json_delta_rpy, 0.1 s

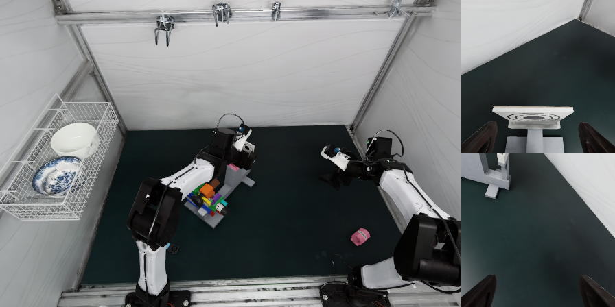R 377 -282 176, 58 49 -64, 78 -56 27, 87. L 475 7 168, 63 -56 -53, -65 -76 2, 89. Camera -129 82 875, 64 -2 -77, -4 -100 -1

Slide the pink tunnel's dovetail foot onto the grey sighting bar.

{"right": {"position": {"x": -7.3, "y": -11.4, "z": -3.1}, "rotation": {"roll": -0.6, "pitch": 0.7, "yaw": -1.3}}, "left": {"position": {"x": -2.8, "y": 5.0, "z": 5.5}, "rotation": {"roll": 0.1, "pitch": 0.2, "yaw": -0.4}}}
